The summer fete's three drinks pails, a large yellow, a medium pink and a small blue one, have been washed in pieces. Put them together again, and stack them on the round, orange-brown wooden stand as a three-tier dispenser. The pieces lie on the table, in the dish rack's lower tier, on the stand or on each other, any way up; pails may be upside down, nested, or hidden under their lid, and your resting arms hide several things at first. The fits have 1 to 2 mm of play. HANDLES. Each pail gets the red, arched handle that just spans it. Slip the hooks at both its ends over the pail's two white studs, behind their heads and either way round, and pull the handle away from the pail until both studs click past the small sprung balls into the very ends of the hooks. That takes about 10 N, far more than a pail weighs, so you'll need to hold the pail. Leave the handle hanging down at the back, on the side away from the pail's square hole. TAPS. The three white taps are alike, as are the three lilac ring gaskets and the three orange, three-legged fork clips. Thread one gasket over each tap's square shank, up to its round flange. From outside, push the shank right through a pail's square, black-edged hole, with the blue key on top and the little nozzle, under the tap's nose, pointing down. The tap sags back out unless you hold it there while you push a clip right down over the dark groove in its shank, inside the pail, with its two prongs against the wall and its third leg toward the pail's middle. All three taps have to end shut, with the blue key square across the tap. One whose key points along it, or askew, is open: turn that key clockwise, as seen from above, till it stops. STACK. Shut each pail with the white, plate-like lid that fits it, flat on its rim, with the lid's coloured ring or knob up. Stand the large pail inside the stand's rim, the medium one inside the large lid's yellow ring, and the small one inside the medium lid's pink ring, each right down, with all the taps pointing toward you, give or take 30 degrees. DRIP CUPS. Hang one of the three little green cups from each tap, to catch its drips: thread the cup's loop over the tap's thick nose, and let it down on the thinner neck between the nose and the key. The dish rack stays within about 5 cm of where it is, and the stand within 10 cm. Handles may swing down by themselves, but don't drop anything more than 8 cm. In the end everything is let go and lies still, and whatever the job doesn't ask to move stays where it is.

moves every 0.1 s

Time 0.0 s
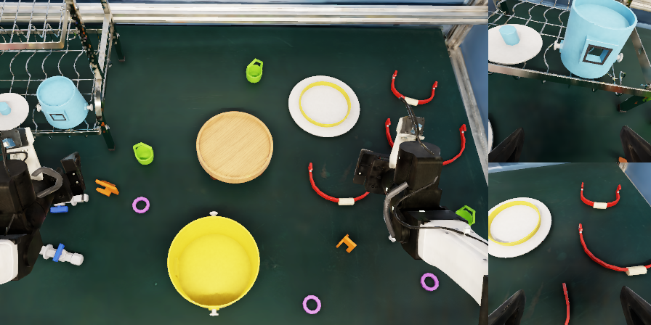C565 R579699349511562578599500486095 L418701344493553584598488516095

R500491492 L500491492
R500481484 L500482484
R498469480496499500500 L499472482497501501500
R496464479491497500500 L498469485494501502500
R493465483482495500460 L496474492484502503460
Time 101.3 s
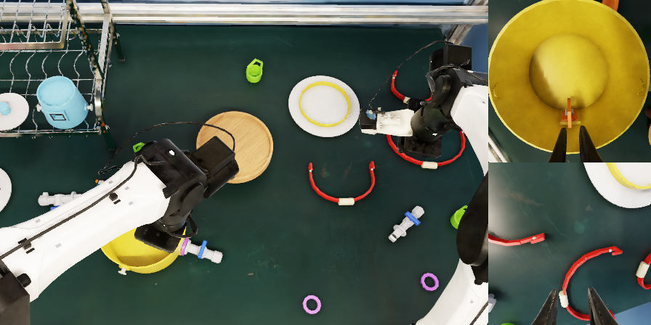C565 R589701358496598517515484598031 L474693310481598508533499594013

R537502486486494496500
R533503485487495496500
R526503481487495497500
R519503482488494498500
R516503483489495499500
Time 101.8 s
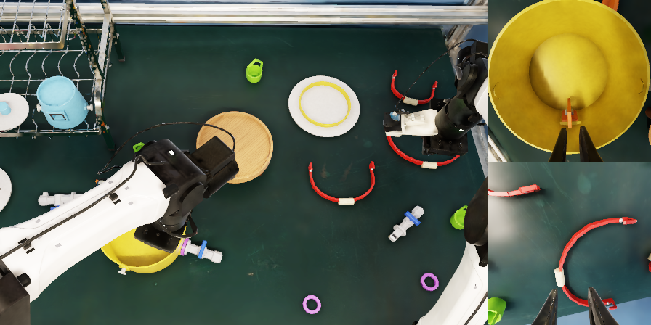C565 R601702357499600509510491599031 L474693310481598508533499594013

R515502484489496499500
R513502484490497499500
R509501486491497499500
R505503486492498500500
R503505487492498500500
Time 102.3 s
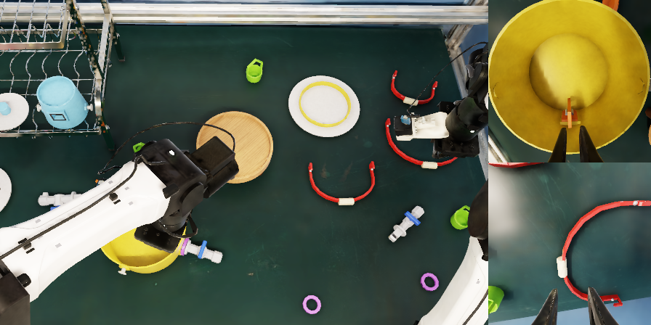C565 R606703356499600506507495600031 L474693310481598508533499594013

R503507488492499500500
R503508488492499500500
R502506489493499500500
R501502490494499499500
R500500490495499499500
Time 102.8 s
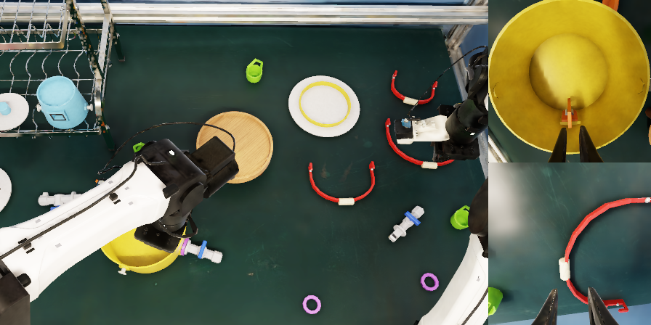C565 R607705355499600503507497600031 L474693310481598508533499594013

R500500491495500499500
R500500491495500500500
R500500491495500500500
R499500491495500500500
R499500492495500500500
R500500495497500500500
R500500498
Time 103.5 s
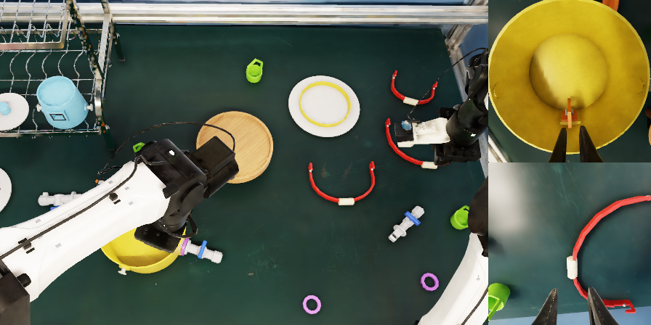C565 R607705353500600499507501600031 L474693310481598508533499594013

hold
hold
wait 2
R501506501
R502513501500500499500
R502518501
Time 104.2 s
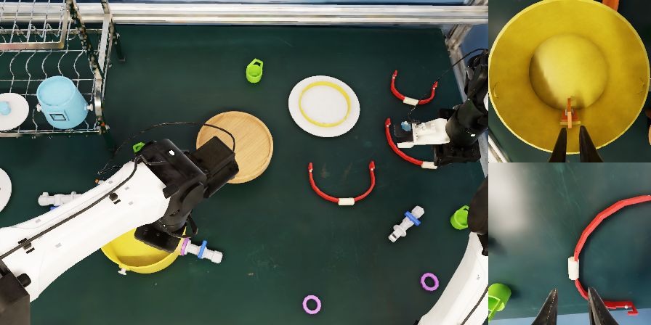C565 R607706353500600498507502600031 L474693310481598508533499594013

R502521501
R501517500
R501515501
R501514501
R500515500
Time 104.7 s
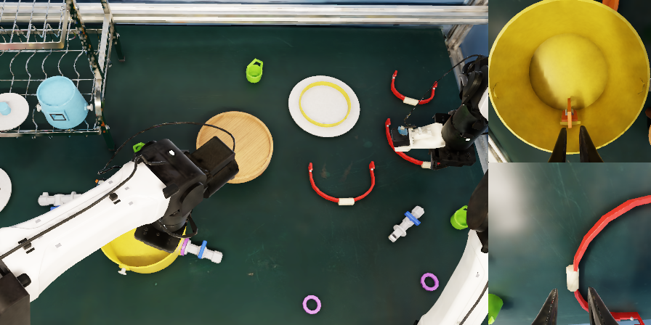C565 R608711353500600498507502600031 L474693310481598508533499594013

R500516500
R500515500
R500515500
R500513499
R500510499
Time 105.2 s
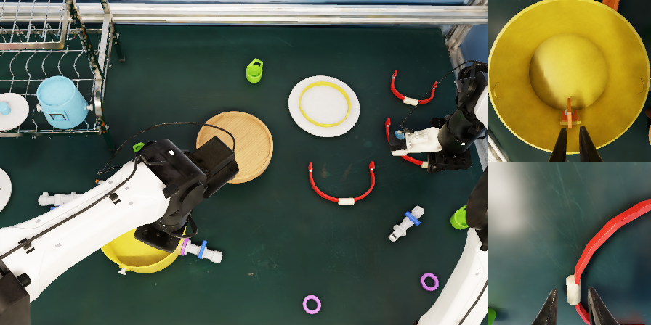C565 R608715353500600498507502600031 L474693310481598508533499594013

R500507500
R500506500
R500506499
R500506499
R500505499
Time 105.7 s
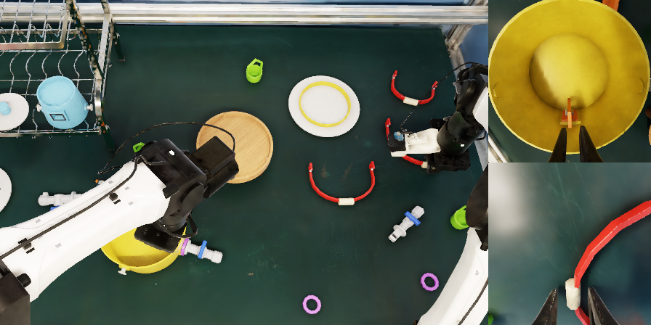C565 R608716353501600498507502600031 L474693310481598508533499594013

R500503499
hold
hold
hold
hold
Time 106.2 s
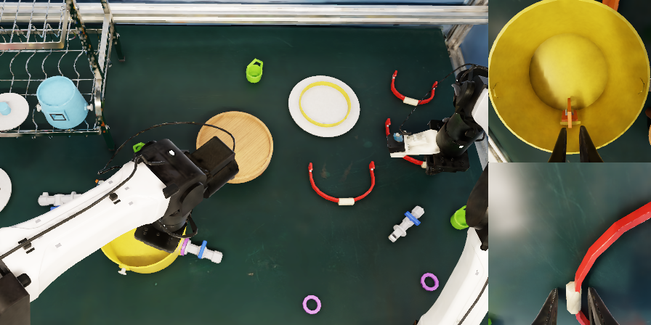C565 R608717353501600499507501600031 L474693310481598508533499594013

R500499500499500500468
R500499500499500500468
R500499500499500500488
R500499500500500500488
R500499500500500500488
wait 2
R500495500
R500491499
R500480499
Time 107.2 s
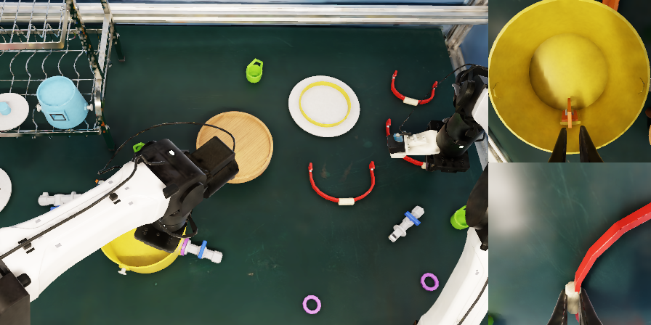C565 R608716352501600497507503600012 L474693310481598508533499594013

R500470501
R500472502
R500478501
R499485499
R500486500
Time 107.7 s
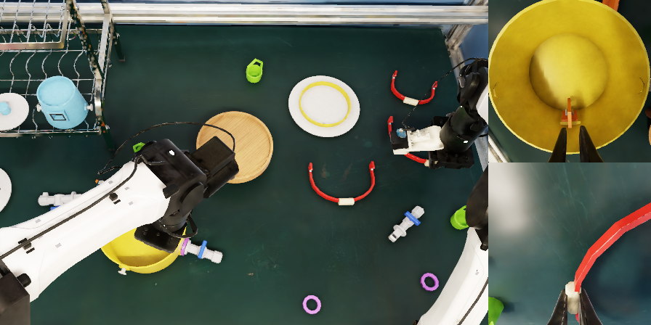C565 R608712352500600495507505600012 L474693310481598508533499594013

R501486502
R501488503
R501492503
R500498502
hold
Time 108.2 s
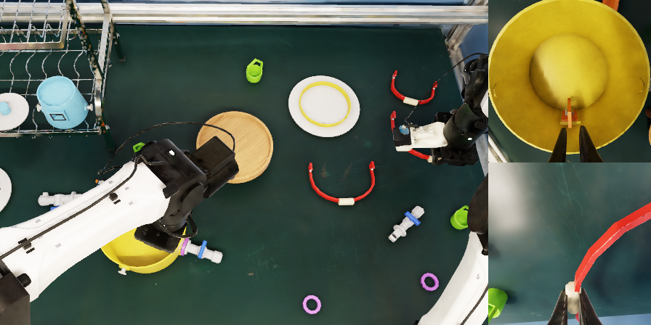C565 R608709353501600498507502600012 L474693310481598508533499594013

R500502501
R500502501
R500502501
R500502501
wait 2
R500502501
hold
R489493505503504501490 L496498502498505500507
R478484508507509502490 L492497505496510499507
R467476511510513504490 L488495507494515499500
R458470513513515506490 L484493509494518499500
R459472512512515508490 L486492508494518498500
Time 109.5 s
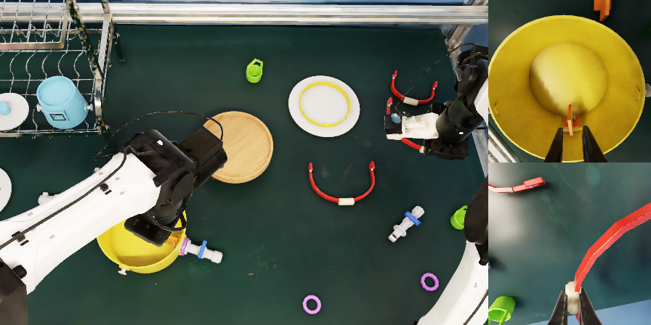C565 R600702355499600507516493598012 L470693312482598504544504590019

R459475510511516510490 L487490507494520498500
R459478508510517511490 L487488506495520497500
R460479506509516511490 L487487506496520497500
R457476505510516512490 L487485507497520496500
R457474505510516513490 L487484507497520495500
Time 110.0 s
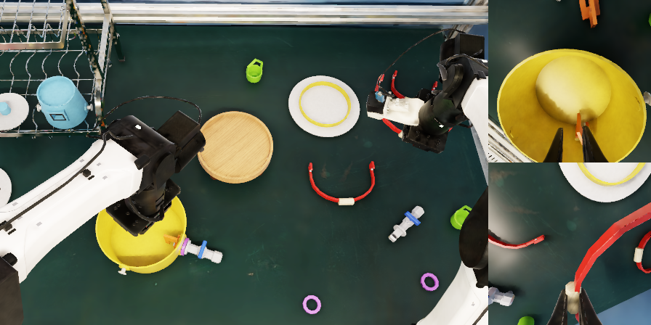C565 R588694358493598518532485593012 L465693314484599499561511579019

R459475504509515514490 L488483507498519495500
R458474503509515515490 L488483507498520494500
R457475501508515516490 L488483508498521494500
R457476499507514516490 L489482508499520494500
R457474498507513517490 L489481508500520494500
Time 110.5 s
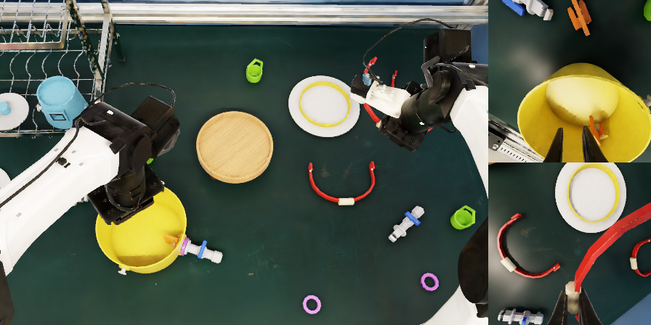C565 R573684357483594529549483585012 L459692315488599495577513562019

R457473497507513518490 L489481508501520493500
R458474496506513518490 L489481508501520493500
R457473495505512519490 L488481509501520493500
R457473493505512520490 L488482508502521493500
R459474492504511520490 L489482508502520493500
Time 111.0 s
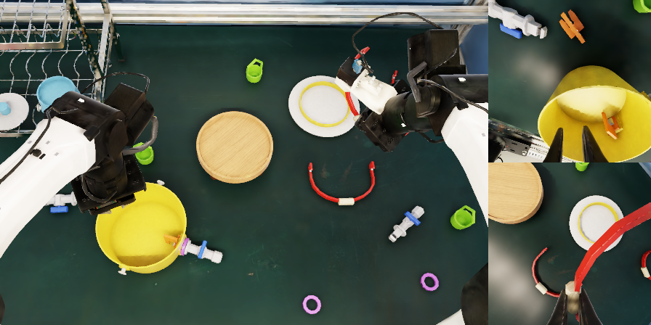C565 R558673352470588537565490576012 L453689317493599492591509541019

R459473490503510521490 L489482507503520493500
R459472489503509522490 L489482507503521493500
R460474488502509521490 L489482508503520493500
R460473485501508522490 L488483508504520493500
R461472485500507523490 L488483508505521492500
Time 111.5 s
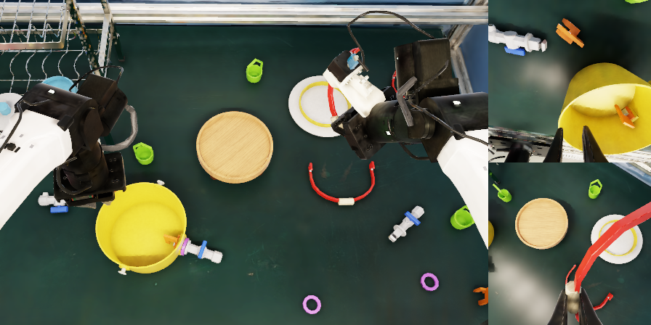C565 R545663346456580542573505568012 L448687318498600491598504520019

R463473485500507522490 L489483507505520493500
R464473482499506522490 L489485506505521493500
R463472480498505523490 L489486506505521493500
R466473480498504522490 L489487506506520493500
R466473478497503522490 L488489506506520493500
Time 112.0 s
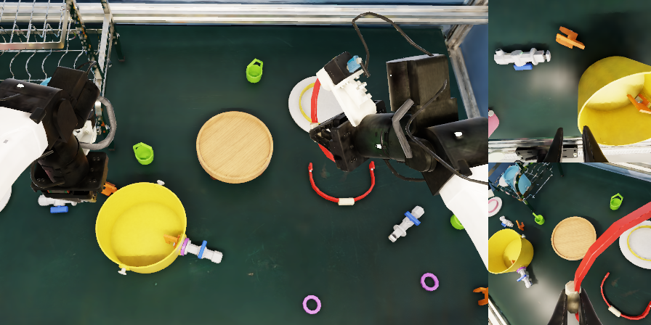C565 R534654336442570542574524562012 L442686320503600491600497498019

R466473476496503523490 L488492505507521493500
R469475478495502522490 L489495505506520493500
R467474478494502523490 L491496505507519493500
R464474478493502524490 L493496507508517493500
R469479482494501520490 L495495507508514494500
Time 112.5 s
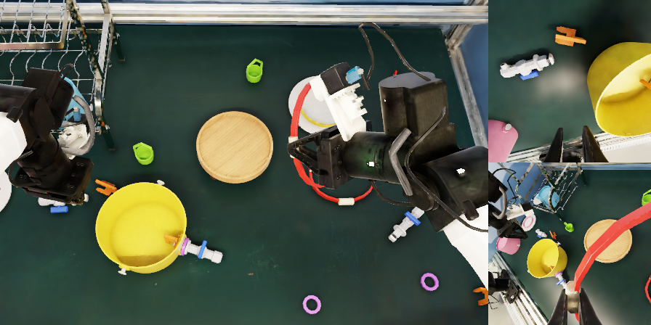C565 R523647325429559538568546556012 L437687319507599491597491477019

R465480486492501522490 L498493508508509496500
R461481490491502524490 L501492508507506497500
R467485494494501519490 L502492507507503497500
R463486499493502520490 L502491507506502497500
R459484504494503521490 L502491507506501497500
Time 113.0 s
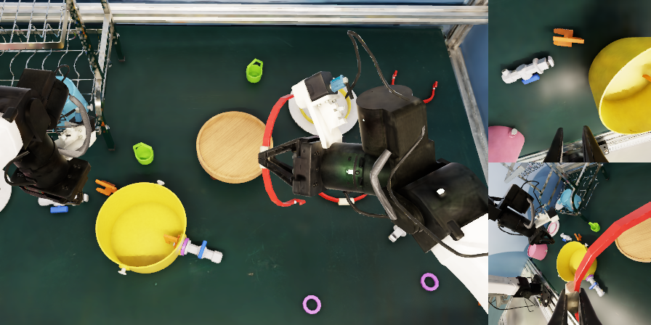C565 R512644320419549533559566547012 L436687319508599491595490471019

R460488504495502519490 L502491506506500497500
R458494509494503518490 L502492506506500498500
R457497515493504518490 L501494505504500499500
R453500516493505519490 L501498503
R452503516493505519490
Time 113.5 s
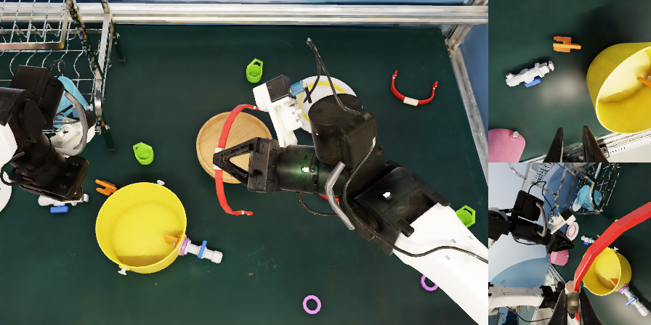C565 R496646320412539528547581535012 L437685320510599496595490470019

R453503515494506519490
R453501516495507520490
R464496513498506517490
R465497510498506518490
R464499508497506519490
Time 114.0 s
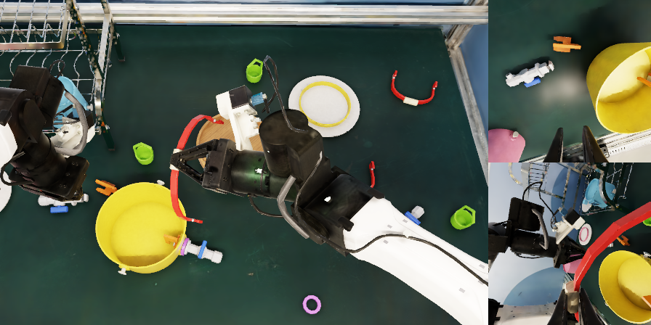C565 R482652322409531528538589524012 L437685320510599496595490470019

R458505505496505520490
R468503504497504516490
R470502500496505518490
R470499497495505520490
R467502493495504521490
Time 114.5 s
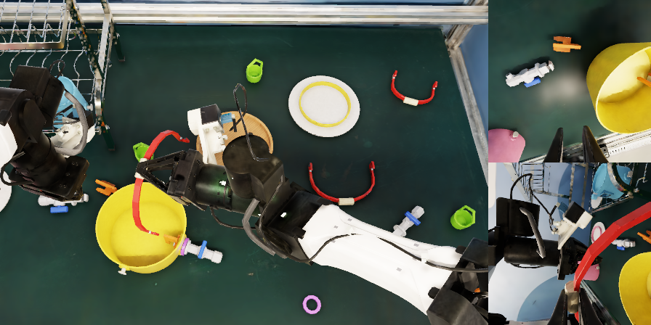C565 R467659321406520528524596512012 L437685320510599496595490470019

R470507490493503520490
R476504490494503520490
R480498491495503520490
R487492494498503517490
R492493495499503514490
